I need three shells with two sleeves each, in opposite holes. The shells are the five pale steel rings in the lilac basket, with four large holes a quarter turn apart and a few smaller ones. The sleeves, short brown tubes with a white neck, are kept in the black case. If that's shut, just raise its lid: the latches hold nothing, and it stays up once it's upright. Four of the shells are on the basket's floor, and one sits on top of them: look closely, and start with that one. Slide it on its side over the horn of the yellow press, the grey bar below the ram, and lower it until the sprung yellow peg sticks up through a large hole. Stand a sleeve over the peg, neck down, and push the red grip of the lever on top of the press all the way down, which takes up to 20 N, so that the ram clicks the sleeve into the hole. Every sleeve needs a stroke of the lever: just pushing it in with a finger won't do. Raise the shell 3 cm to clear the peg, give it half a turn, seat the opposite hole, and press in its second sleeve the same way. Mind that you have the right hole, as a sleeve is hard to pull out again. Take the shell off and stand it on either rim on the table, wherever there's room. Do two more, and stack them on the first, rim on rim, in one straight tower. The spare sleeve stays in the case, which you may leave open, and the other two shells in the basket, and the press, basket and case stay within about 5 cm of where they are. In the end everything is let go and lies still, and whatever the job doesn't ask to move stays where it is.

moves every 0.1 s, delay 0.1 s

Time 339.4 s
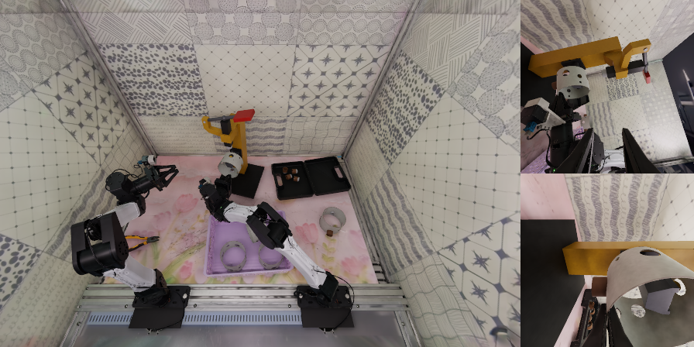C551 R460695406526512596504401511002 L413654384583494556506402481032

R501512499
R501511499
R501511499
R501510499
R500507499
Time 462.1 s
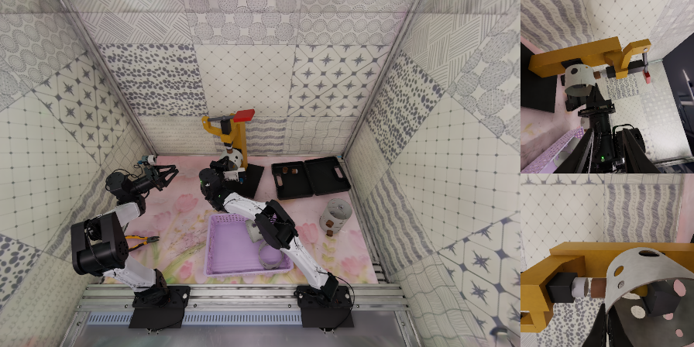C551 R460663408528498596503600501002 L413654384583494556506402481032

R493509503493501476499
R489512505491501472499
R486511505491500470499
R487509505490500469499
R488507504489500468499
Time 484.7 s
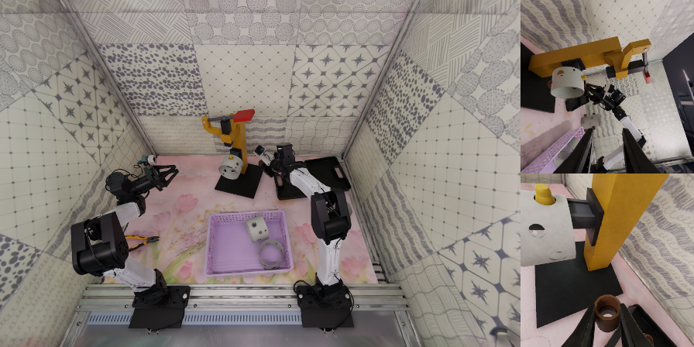C551 R497681415441551563557472577026 L413654384583494556506402481032

R463441496515509524490
R460440494515509525490
R459440493515509526490
R462440492515509526490
R461440491514509526490
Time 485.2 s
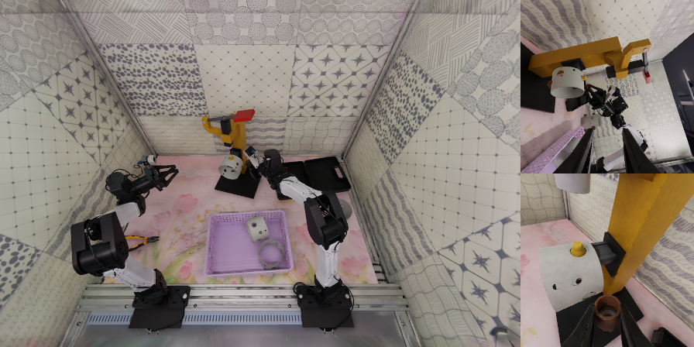C551 R481676411437535569568481571026 L413654384583494556506402481032

R462440490514509527490
R464442490514509527490
R462449489512508526490
R464458490510507524490
R468466493508506521490
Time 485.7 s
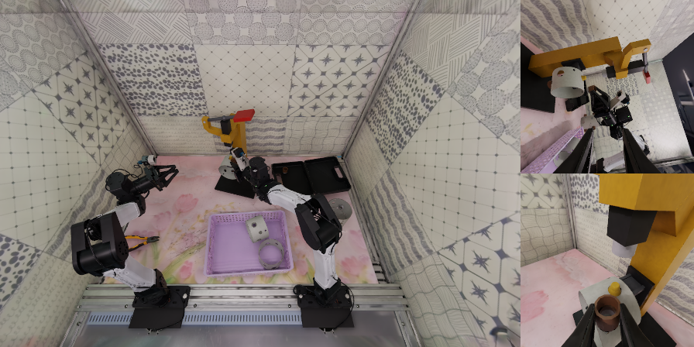C551 R465667404435515575574491566026 L413654384583494556506402481032

R476474497507505517490
R482477504506504514490
R484474510506503511490
R484473511506502510490
R483472509507501509490
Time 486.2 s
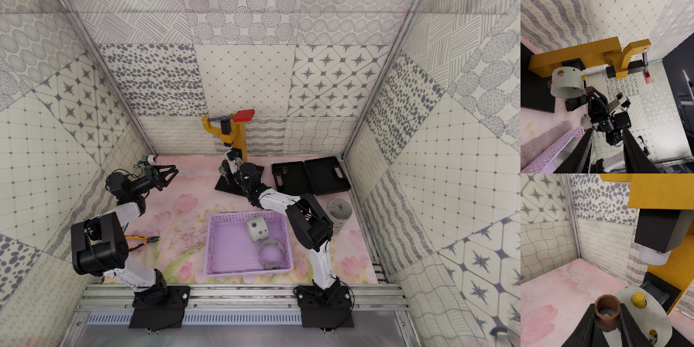C551 R457668404436509576576498565026 L413654384583494556506402481032

R485476506506500508490
R484478505505500507490
R485479505505500507490
R484479504505499507490
R485480503504499506490
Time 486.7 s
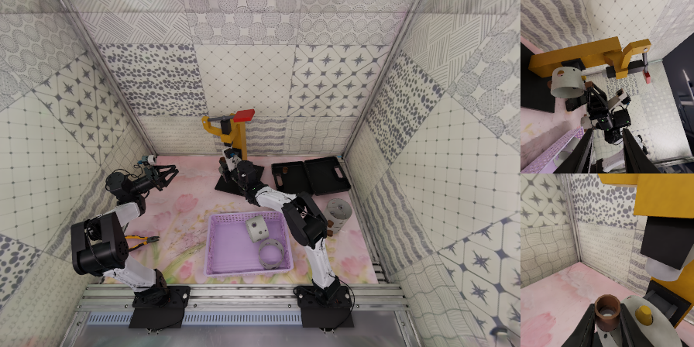C551 R454667406435507576576498565026 L413654384583494556506402481032

R487481502504500506490
R489481500504500506490
R490481499504500506490
R490481499504500506490
R491481500504500506490
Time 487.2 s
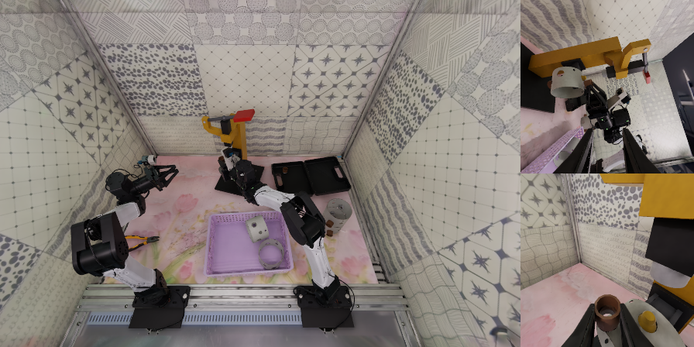C551 R453667407435507576576498565026 L413654384583494556506402481032

R491481500504500506490
R493482499504500506490
R496485500503500505490
R499489501502501503490
R501494502
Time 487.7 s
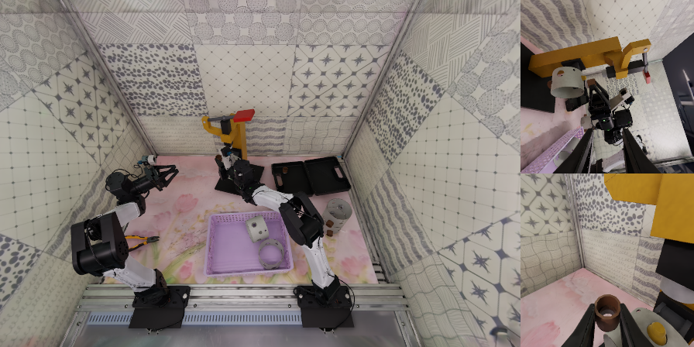C551 R450663407434502575575500566026 L413654384583494556506402481032

R502498501
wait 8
R503502504
R506502509500501500490
R512502517501503500490
R515503522501504500490
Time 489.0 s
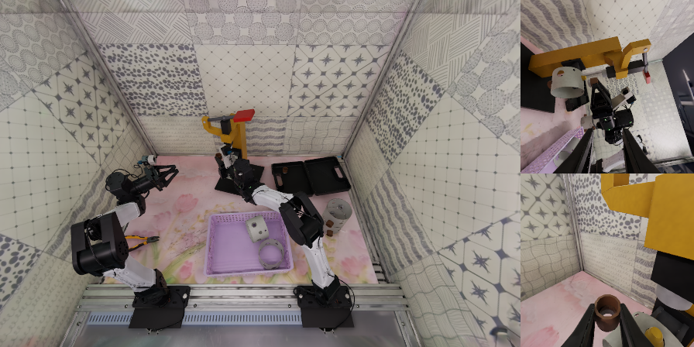C551 R450662407435500576576500565026 L413654384583494556506402481032

R518502526501505501490
R521500522501505500490
R519498515501504500490
R516497510
R514498507500502500490
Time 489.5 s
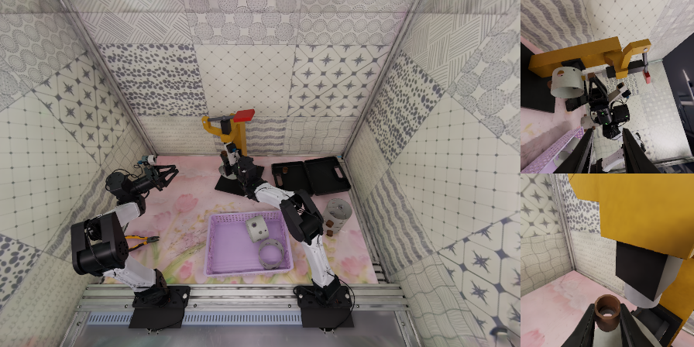C551 R456664414439501579579500561026 L413654384583494556506402481032

R515498506
R516499505500502500490
R516499505500502499490
R516496504500502500490
R513493503
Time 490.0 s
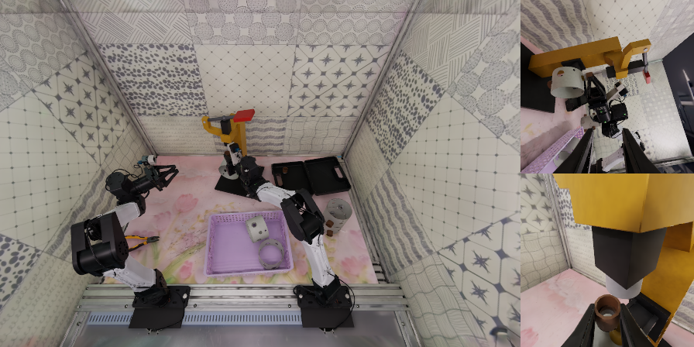C551 R459666415440503580580500560026 L413654384583494556506402481032

R512493502
R510492501
R510492501
R509492501
R510492501
R508491501
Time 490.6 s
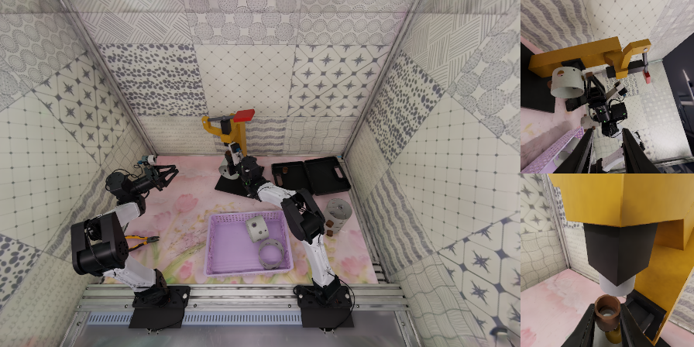C551 R460667416441503581581500559026 L413654384583494556506402481032

R506491500
R502493499
R499497498
R497499498
R497500498
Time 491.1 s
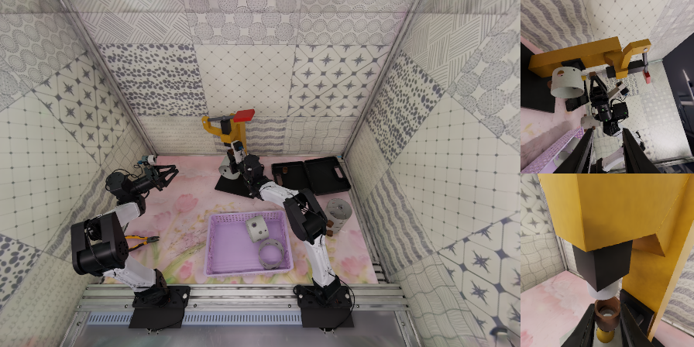C551 R462664417442502582582500558026 L413654384583494556506402481032

R497500498
R498500499
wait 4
R499500500
R500501500
R499504500499500499490
R499507500
R499510500
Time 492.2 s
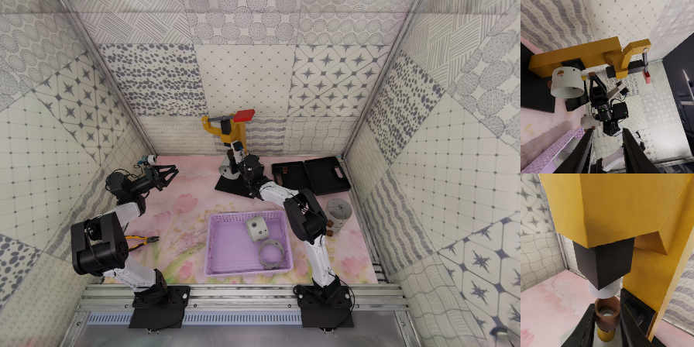C551 R462665416442503581581500558026 L413654384583494556506402481032

R499510500
R500510500
R499509500
R499508501
R499507501
R499507501
R499507501
R499507501
R499506501
